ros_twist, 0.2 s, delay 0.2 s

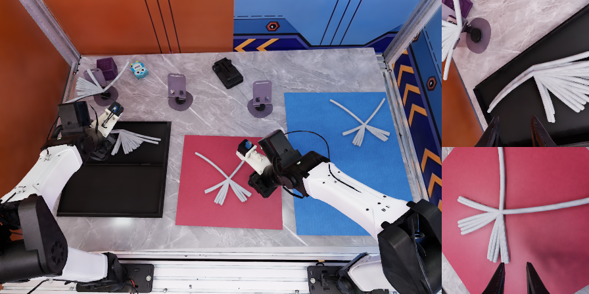R 259 -70 63, 14 41 -90, 72 -66 -19, 23. L 392 385 88, 53 16 -83, -46 -77 -45, 35. Camera 18 4 863, 40 3 -92, 1 -100 -2

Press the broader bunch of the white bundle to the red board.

right_twist: {linear: {x: 0.005, y: -0.013, z: -0.038}, angular: {x: 0.06, y: 0.00, z: 0.00}}
right_gripper: {position: 0.011}
left_twist: {linear: {x: -0.048, y: -0.120, z: -0.006}, angular: {x: -0.31, y: 0.17, z: 0.26}}
left_gripper: {position: 0.034}
